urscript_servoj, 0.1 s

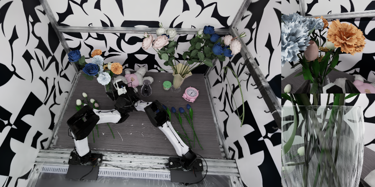R joints 42 157 111 45 -23 0, 480 214 96, 43 90 -2, 90 -43 0, 81. L joints -45 106 55 77 -75 25, 395 133 276, 86 50 11, 51 -86 -1, 46. Camera -164 -40 997, 56 3 -83, 5 -100 0
servoj([0.7384, 2.7373, 1.9435, 0.7834, -0.4052, -0.0008]) # right
rq_move(36) # right
servoj([-0.7859, 1.8429, 0.9605, 1.3494, -1.3134, 0.4417]) # left
rq_move(130) # left

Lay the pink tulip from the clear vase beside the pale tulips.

rq_move(57) # right
servoj([-0.7749, 1.8786, 0.9893, 1.4446, -1.2794, 0.5297]) # left
rq_move(129) # left
